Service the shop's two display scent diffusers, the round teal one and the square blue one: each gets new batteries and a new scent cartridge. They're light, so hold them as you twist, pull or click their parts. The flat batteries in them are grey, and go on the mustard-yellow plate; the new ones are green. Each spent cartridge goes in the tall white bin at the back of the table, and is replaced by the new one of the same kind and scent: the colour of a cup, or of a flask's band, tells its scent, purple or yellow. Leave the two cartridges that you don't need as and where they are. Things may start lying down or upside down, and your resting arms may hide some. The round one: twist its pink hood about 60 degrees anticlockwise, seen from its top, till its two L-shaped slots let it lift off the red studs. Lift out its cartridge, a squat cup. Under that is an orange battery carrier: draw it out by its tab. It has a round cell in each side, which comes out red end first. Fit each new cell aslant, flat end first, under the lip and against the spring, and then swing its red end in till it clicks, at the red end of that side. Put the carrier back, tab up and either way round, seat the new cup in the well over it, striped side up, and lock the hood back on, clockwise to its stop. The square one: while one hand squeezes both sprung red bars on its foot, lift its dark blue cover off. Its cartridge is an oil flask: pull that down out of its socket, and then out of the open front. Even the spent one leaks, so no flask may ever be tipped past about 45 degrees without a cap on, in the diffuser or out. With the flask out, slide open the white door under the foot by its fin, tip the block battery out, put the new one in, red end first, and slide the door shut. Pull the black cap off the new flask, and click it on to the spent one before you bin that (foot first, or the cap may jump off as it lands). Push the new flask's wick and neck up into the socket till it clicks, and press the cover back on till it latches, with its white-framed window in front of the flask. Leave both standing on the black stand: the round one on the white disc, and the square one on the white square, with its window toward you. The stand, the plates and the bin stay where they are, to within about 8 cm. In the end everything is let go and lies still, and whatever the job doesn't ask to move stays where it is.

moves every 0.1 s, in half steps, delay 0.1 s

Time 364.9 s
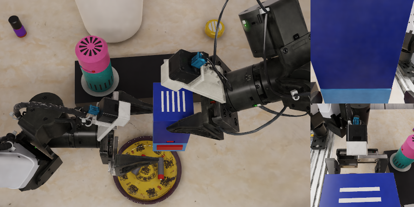C566 R505619304419559500501501600064 L502643302600505500500497400092

L517502506
L516500508
L512498508
L506500506
L501500504
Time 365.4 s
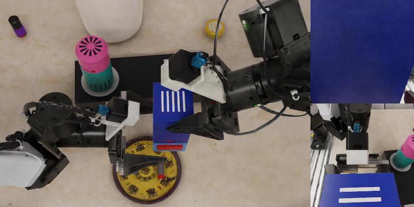C566 R505619304419559500501501600064 L505643302600505500500498400092

L501500504
hold
hold
hold
hold
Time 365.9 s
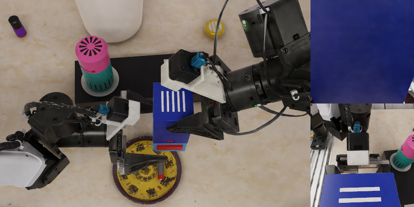C566 R505619304419559500501501600064 L505643303600505501501498400092

hold
hold
L500500500501500498460
L500500500501500498460
L500500500501502498460
